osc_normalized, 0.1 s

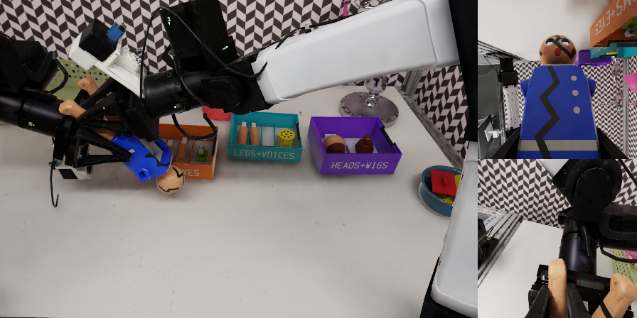R 242 158 219, -2 96 -29, 97 9 22, 17. L 269 123 153, -2 -92 -38, 100 -4 4, 60. Camera -157 -24 480, 76 -5 -65, -4 -100 3

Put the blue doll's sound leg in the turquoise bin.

[0.002, 0.009, -0.002, 0.001, -0.006, 0.000, 1.00, 0.002, 0.002, -0.015, 0.014, 0.000, 0.003, 0.60]
